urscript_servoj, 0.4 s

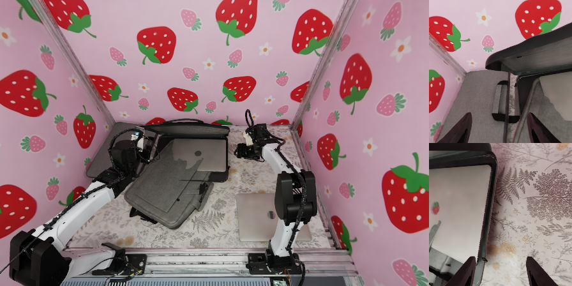R joints 6 106 83 -37 -21 9, 450 -206 121, 43 41 -81, 11 -91 -40, 59. L joints -18 74 56 -4 -25 13, 410 246 268, 94 13 -33, 1 -93 -36, 62. Camera -92 -88 879, 63 1 -78, 0 -100 -2
servoj([0.0964, 1.8563, 1.4422, -0.6479, -0.3718, 0.1634]) # right
rq_move(92) # right
servoj([-0.3208, 1.2880, 0.9793, -0.0613, -0.4426, 0.2349]) # left
rq_move(83) # left

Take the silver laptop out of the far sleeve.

servoj([0.1856, 1.8000, 1.3470, -0.5513, -0.2758, 0.3056]) # right
rq_move(89) # right
servoj([-0.3043, 1.3416, 1.1077, -0.4071, -0.2332, -0.0524]) # left
rq_move(84) # left
